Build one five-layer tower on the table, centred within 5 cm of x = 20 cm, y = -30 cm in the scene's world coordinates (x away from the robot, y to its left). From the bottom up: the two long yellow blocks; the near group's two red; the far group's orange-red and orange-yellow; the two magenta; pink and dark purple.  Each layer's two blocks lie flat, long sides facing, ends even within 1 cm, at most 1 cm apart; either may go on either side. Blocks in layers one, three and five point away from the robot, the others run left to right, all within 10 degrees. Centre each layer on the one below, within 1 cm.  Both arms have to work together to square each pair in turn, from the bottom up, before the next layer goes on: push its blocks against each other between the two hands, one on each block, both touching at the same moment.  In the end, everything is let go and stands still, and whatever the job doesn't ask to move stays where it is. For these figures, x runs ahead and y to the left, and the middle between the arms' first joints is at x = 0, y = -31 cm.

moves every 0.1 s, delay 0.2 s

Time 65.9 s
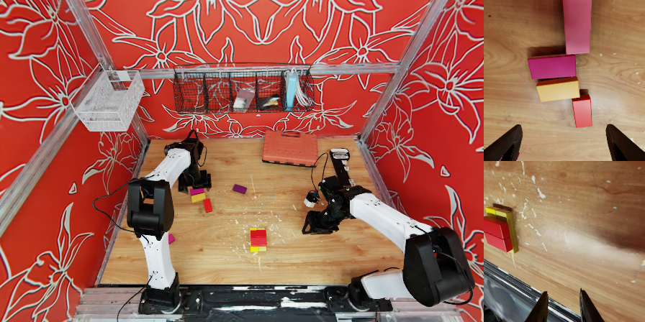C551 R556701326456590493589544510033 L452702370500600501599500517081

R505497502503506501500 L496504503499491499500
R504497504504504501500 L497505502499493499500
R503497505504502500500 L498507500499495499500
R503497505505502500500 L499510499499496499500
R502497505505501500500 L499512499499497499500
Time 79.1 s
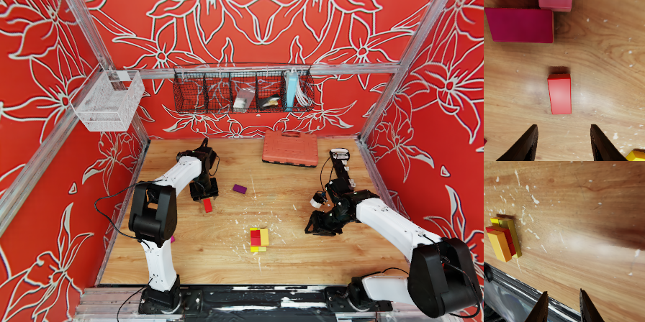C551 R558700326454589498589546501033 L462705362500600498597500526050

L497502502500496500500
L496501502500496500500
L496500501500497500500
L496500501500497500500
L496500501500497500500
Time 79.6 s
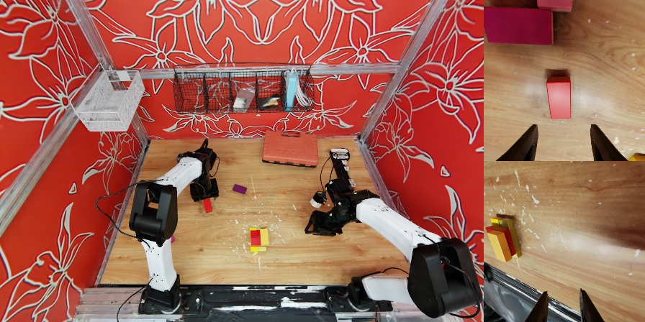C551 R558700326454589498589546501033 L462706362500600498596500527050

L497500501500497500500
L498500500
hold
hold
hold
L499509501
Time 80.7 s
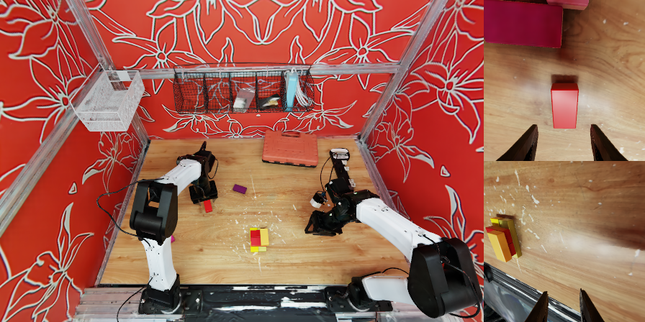C551 R558700326454589498589546501033 L461711362500600498595500530050

L501511503
L501508502
L501507502
L501507501
L500509500
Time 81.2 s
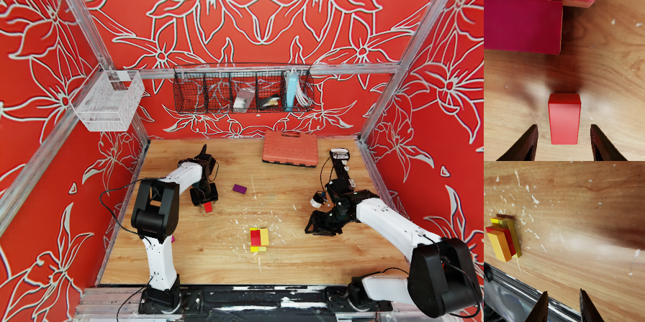C551 R558700326454589498589546501033 L461715362500600499595500531050

L500509499
L501506501
L501502502
L501501502
hold
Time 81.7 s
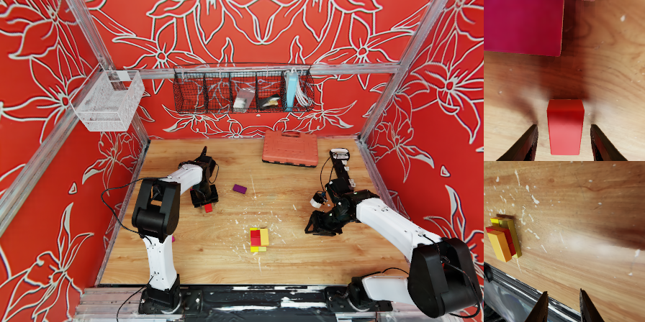C551 R558700326454589498589546501033 L461717362500600499595500531050

hold
hold
hold
L500500500499501500464
L501500500499501500464
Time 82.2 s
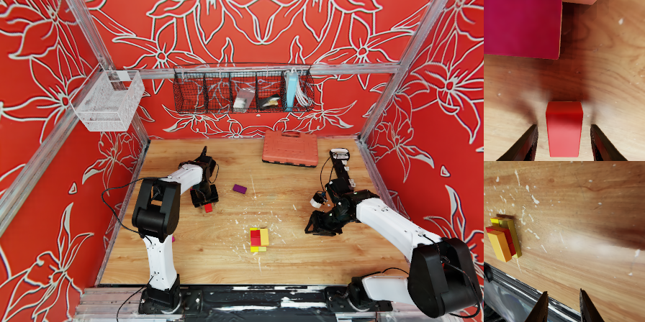C551 R558700326454589498589546501033 L461718362501600499595500531050

L501499500499501500481
L500498501500501500487
L500493500499501500487
L500487499499500500487
L500478500
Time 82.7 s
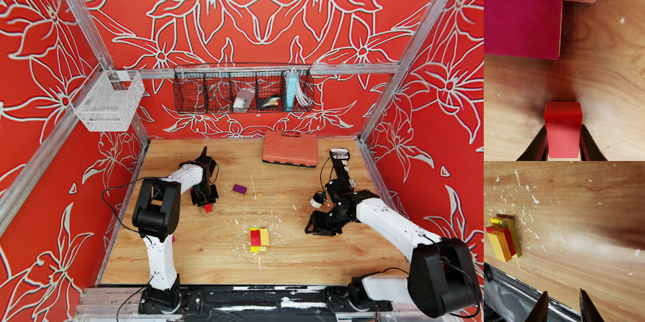C551 R558700326454589498589546501033 L461718362501600499595500531028

L500471500
L506465495501502500490
L511460489501504500490
L520463480501505500490
L529464476502506500490
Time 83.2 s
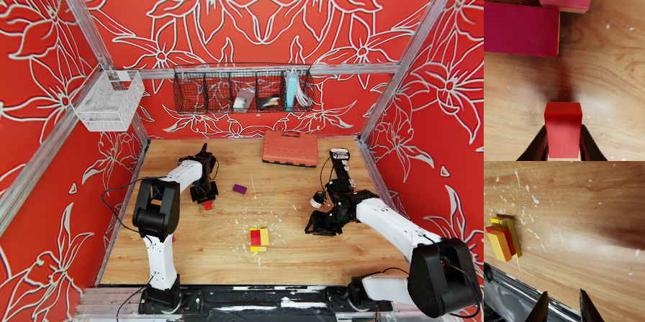C551 R558700326454589498589546501033 L461713362500600497595501530028

L534470473503506500490
L533476470502505500490
L531480468502504500490
L529484467501503500490
L529485467501503500490
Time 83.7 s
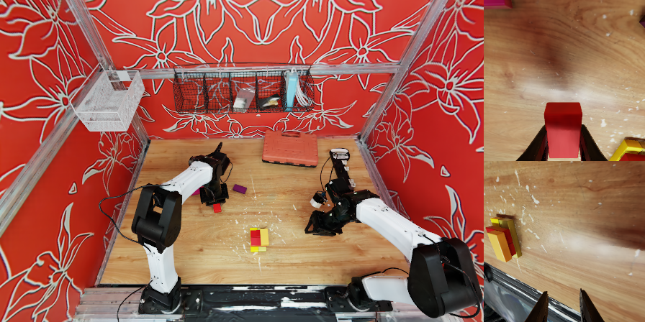C551 R558700326454589498589546501033 L474705354500600498598500520028

L530485468501503500490
L530486467501503500490
L530486467501503500490
L529487467501503500490
L528488468502503499490
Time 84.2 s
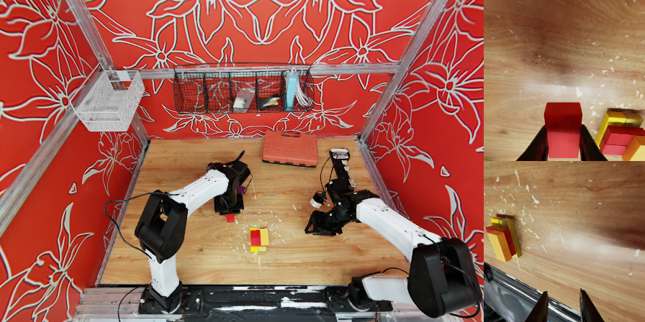C551 R558700326454589498589546501033 L488702343499600497599501511028

L529489469502503499490
L529489470502503499490
L519490480
L517494484502500499490
L516498487502500498490
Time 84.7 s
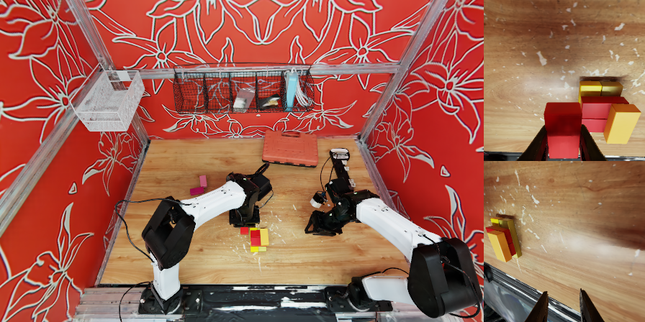C551 R558700326454589498589546501033 L501702331498600497600502502028

L518501487
L515501490
L509506494
L504510498
L502512499
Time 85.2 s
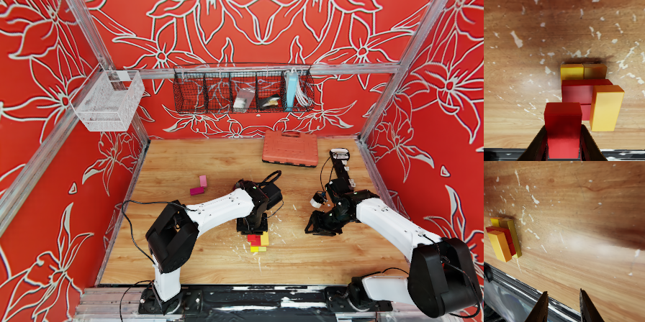C551 R558700326454589498589546501033 L507702325499600498600501500028

L501513498
L501512498
L501511498
L501510498
L501510497
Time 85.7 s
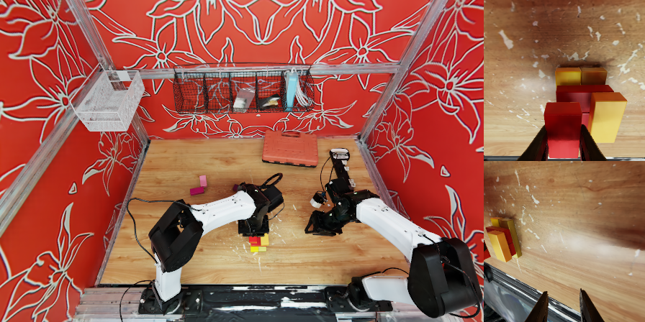C551 R558700326454589498589546501033 L508706326499600498600501501028

L500507497
L500505496
L500502497
L499502497
L499502496
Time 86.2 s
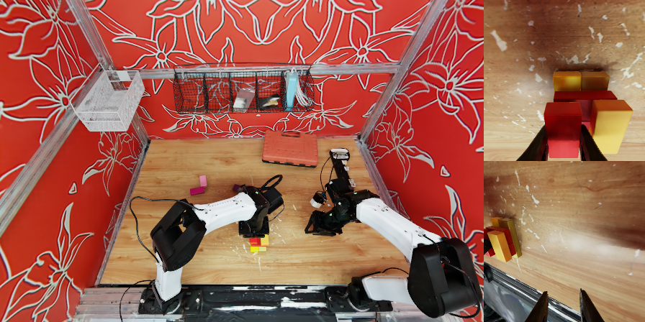C551 R558700326454589498589546501033 L508709326500600499600500502028

L499502496
L499501497
hold
hold
hold
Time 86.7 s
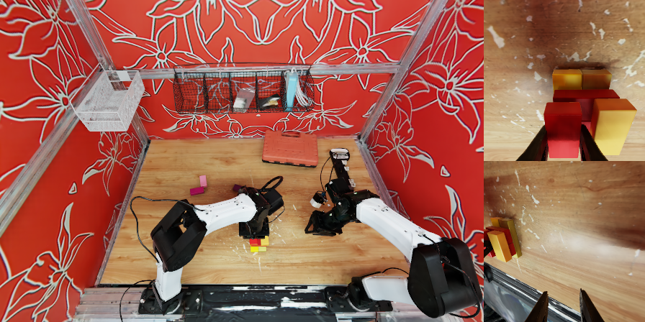C551 R558700326454589498589546501033 L508709325499600498600501502028

L500498500501501500514
L500497500501501500507
R490501501505499495500 L500488501502501498500
R480502501510498490500 L500478502504501496500
R472503502515498486500 L500466502503500497500
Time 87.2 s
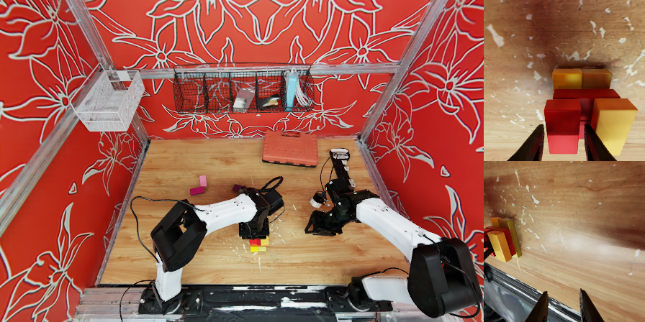C551 R558701326454589499589546501033 L508710325499600498600501502037

R473504504518501484500 L500456502501500499500
R477507508519506483500 L489464502
R480509509520508482500 L477476502
R481509511521510482500 L464490499
R481510512521510482500 L459497500
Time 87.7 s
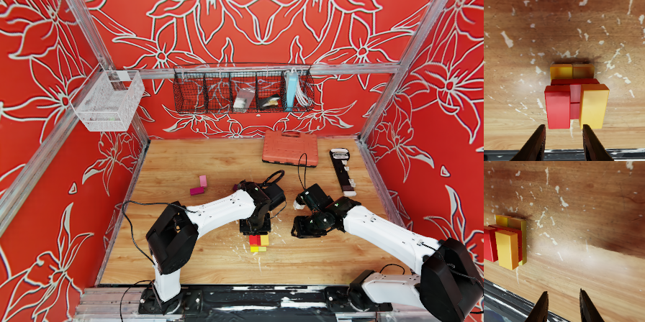C551 R544701324467594511593531517033 L509701325502600500600498502035

R482509514521511483500 L469505502500502501500
R483504517522511486500 L480509502500503500500
R485500519521511490500 L489510504501504499500
R490501517517510493500 L496509506502503498500
R494502515513509496500 L500507507503503498500
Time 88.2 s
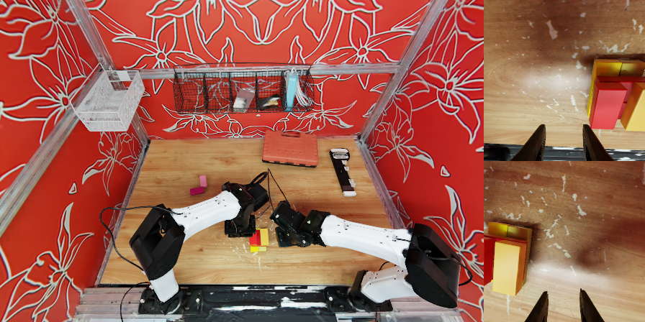C551 R535706323487595530598508520033 L496704323497600496600503503035

R496503512511507497500 L502505506503502498500
R496503510509505498500 L502505506502502498500
R495503508508504498500 L501506505
R495503507508503498500 L501508504
R495503506508503498500 L500509503
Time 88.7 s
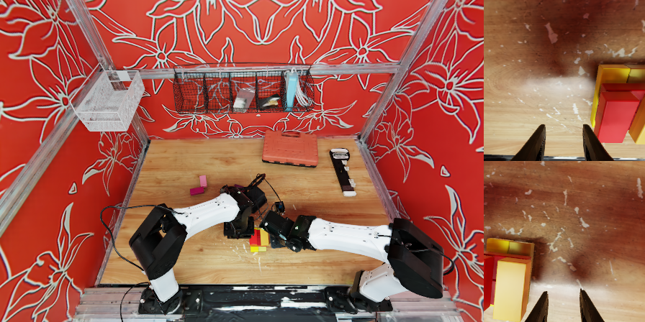C551 R532708326493592539599501515033 L496707324499600498600501502035

R496501506507503498500 L500507503
R498499506506503499500 L500505503
R500497506506503499500 L500503503
R500497506505502499500 L499503502
R501497505505502499500 L499502502
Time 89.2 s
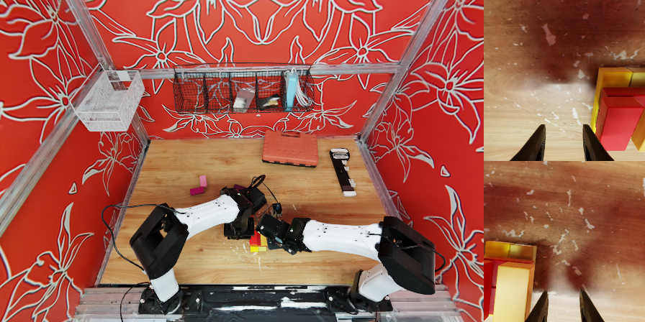C551 R530710326494591542599500514033 L496709324500600498600500502035

R501497505505502499500 L498501502
R501498504504502499500 L498500501
R501498503503501499500
R501499502
hold
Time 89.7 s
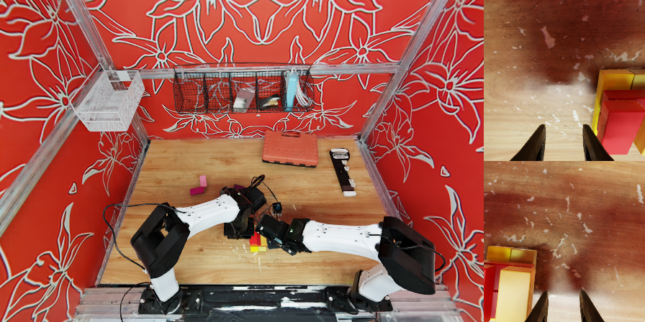C551 R530709327495589545599499512033 L496710325499600498600501501035

hold
hold
hold
R499501499500500500540 L500500500501500500540
R499501499500500500540 L500500500501500500540
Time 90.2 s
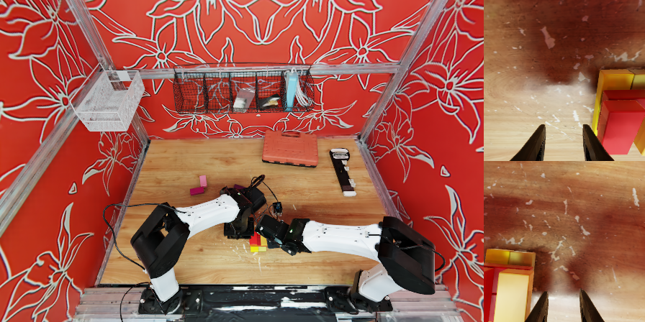C551 R530709328496589546599498512033 L496710325499600498600501501035

R500500499500500500526 L500500500500500500533
R500500500499500500506 L501499501501500500512
L503498501501500499507
R498500499 L506498501
R497500499 L506498501
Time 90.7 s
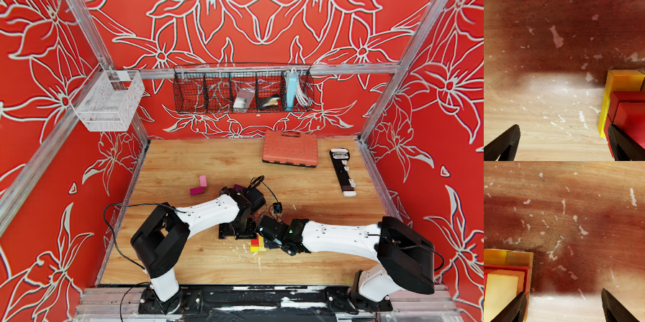C551 R531709328498588547599497512077 L494710325497600498600503501085

R500500500500500500500 L500500500500500500500
L500500500
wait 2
R500499500500500500460 L501499500500500500460
R500499500500500501460 L501499500500500499460
R500491500501500502474 L500490500502500498479
R501484500502500504494 L498482499503500497500
R502471500502500502500 L498469499502500499500
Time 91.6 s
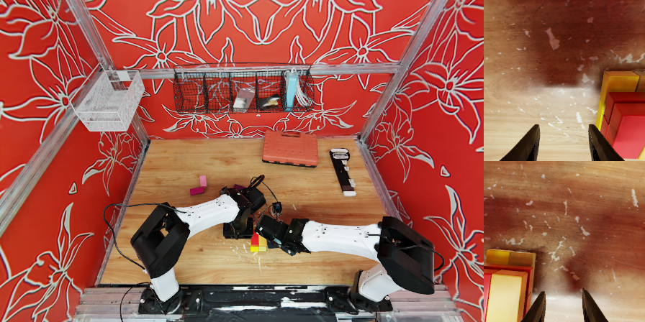C551 R530709328497588547599498512037 L495710325498600499600502501047

R503458500501500500500 L497459498500500501500
R515466498493499503500 L485462498498501502500
R531481495486497506500 L470469496498503503500
R546497490480496508500 L456481492498508503500
R549505486477494509500 L450489492498513504500
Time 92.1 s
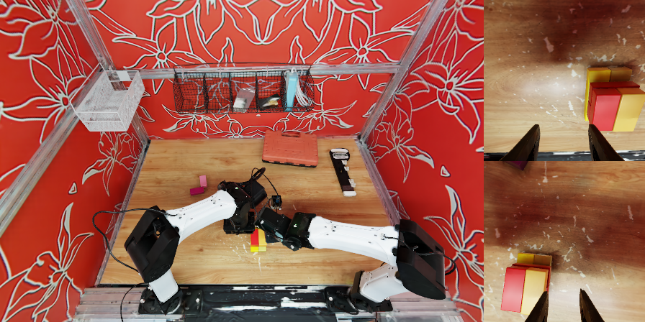C551 R528698330490588547599506512033 L496700327502600502600498500047

R542509481476492511500 L449497491497517504500
R537509480476490514500 L451500492497520504500
R534507479477491516500 L453501493498521503500
R532505477477491517500 L454501494499523502500
R530504476477491519500 L455501494499523501500
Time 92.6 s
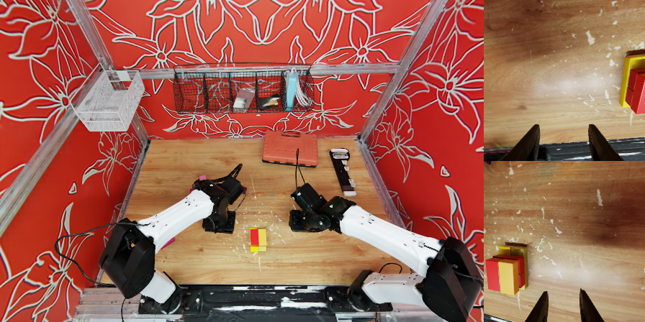C551 R546696332476594526597523505033 L479697326501600501599499489047

R528503475478492520500 L456501495499523501500
R516503476483491515500 L457501494499524501500
R502502477489491510500 L458502494499524501500
R493499481494491507500 L458502493499525501500
R494498485496494505500 L458502494498525501500
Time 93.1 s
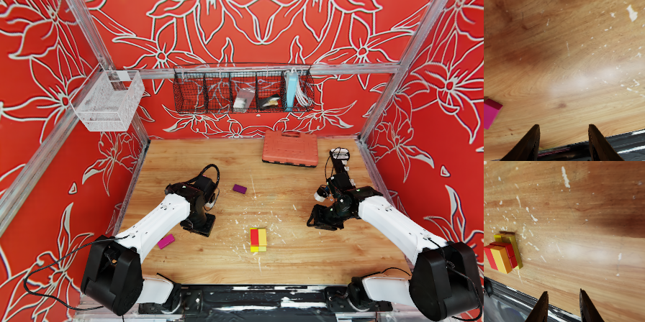C551 R560697330459591506591541497033 L461698326501600501595500468047

R496499488497496504500 L458502493498525501500
R497499489497497503500 L459502493498525501500
R498500491497498502500 L459503492498526501500
R499500493 L460503493499526501500
R500501495 L462503493499525500500
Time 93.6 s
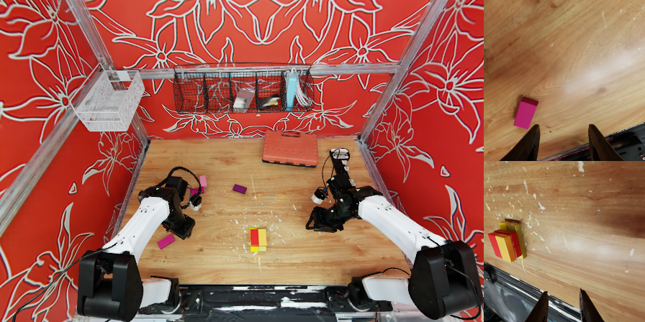C551 R558697327454589500589546501033 L444699325501600500586499448047

R501501497 L466504494499524500500
R501501499 L474503496499521500500
L481506496499519500500
L485509496498517500500
L487511496498514500500
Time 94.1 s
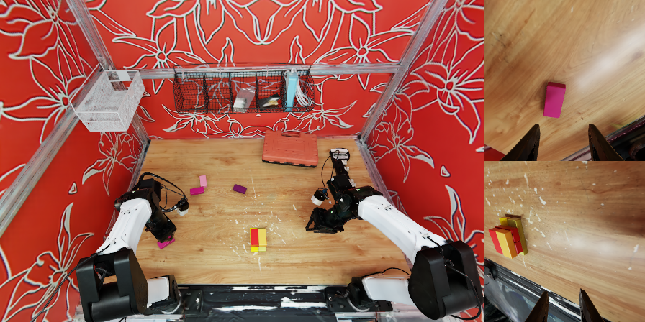C551 R558696326453588498588547501033 L429700324501600500572499431047

L489511496498512500500
L490509497498510500500
L494507497498507500500
L497508496498504500500
L499509495498503500500
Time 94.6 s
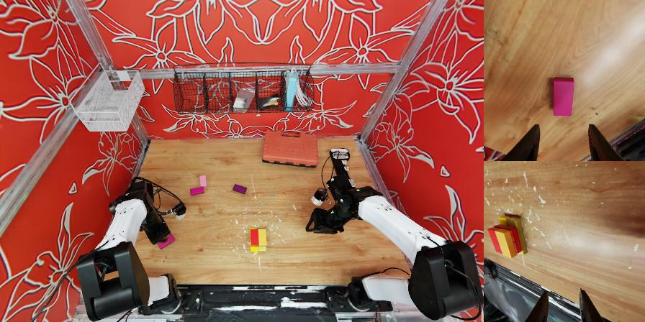C551 R558697326453588498588547501033 L425703324501600500562500422047

L500511495
L499511495
L499508496
L499506496
L499503496
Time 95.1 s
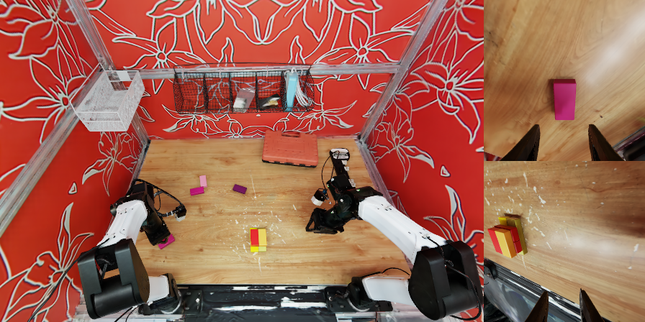C551 R558697326453588498588547501033 L424705324500600500560500420047

L500503495
L500503494
L500503494
L500503494
L500502495
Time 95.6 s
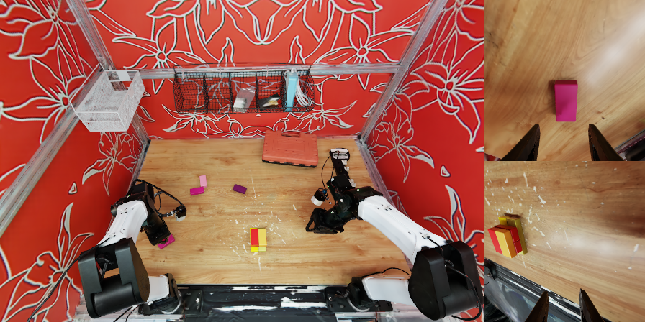C551 R558697326453588498588547501033 L424706324500600500560500420047

L500501497
hold
hold
L501509501
L501516502501499500500
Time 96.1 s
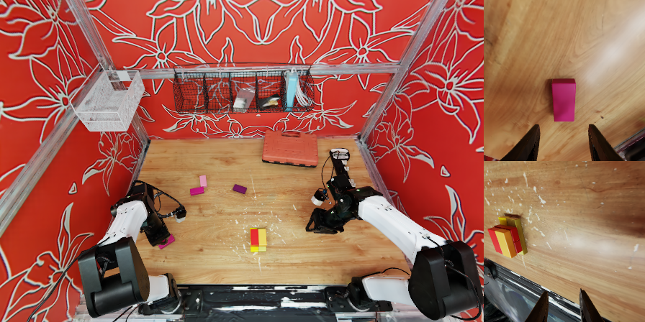C551 R558697326453588498588547501033 L424706324500600499560499420047

L500517503
L499515506
L499512509504499501500
L499511508503499500500
L500510507
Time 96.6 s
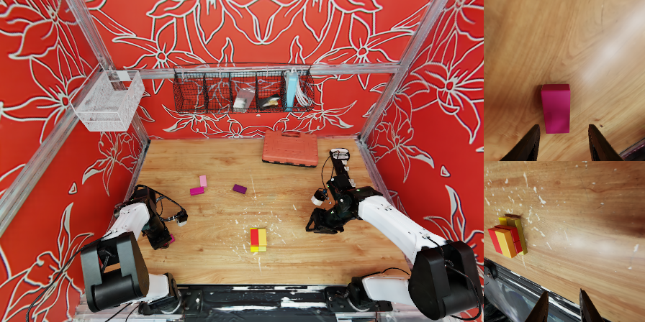C551 R558697326453588498588547501033 L424712322501600497560497420047

L500506507
L500506505
L500506504
L501508503
L501507503
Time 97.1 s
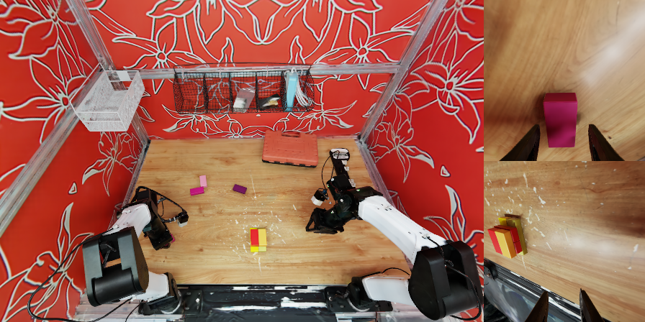C551 R558697326454589498589547501033 L424715323501600498560498420047

L501504504
L500501505
L500500505
L501500504
L501500504
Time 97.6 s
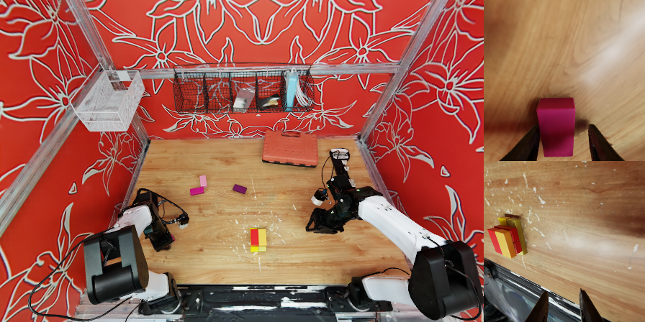C551 R558697326454589498589546501033 L424718322501600497560497420047

L501500503
L501500502
hold
hold
hold
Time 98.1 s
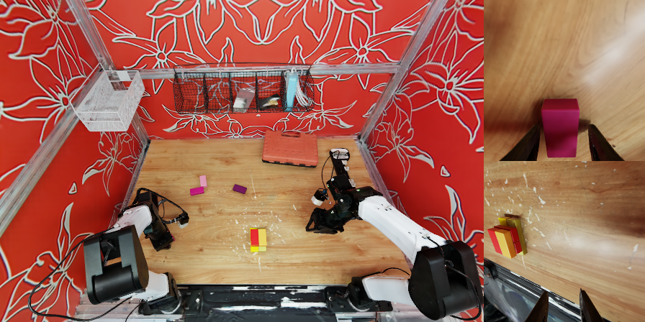C551 R558697326454589498589546501033 L424718323500600499560499420047

hold
hold
L500500500499500500467
L500501500499500500467
L500500500499500500482
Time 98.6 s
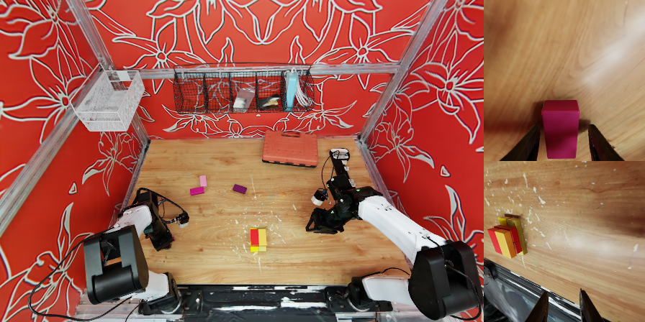C551 R558697326454589498589546501033 L424718323501600499560498420039

L500499501500500500487
L500493499499501500487
L501487498499501500487
L500479499
L499471502
L506464503502503501490
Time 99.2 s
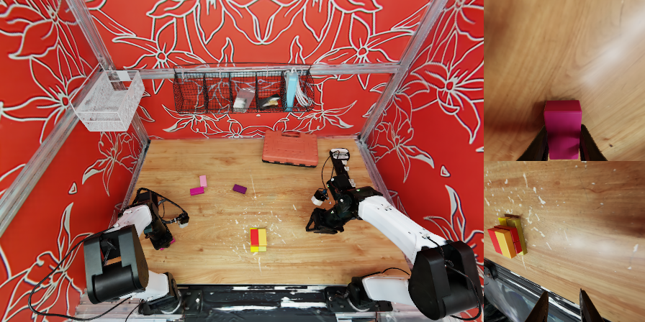C551 R558697326454589498589546501033 L424717322502600497560497420028

L514461502502505501490
L527467499500507500490
L537474498499508500490
L541481497499508500490
L542484497499507500490
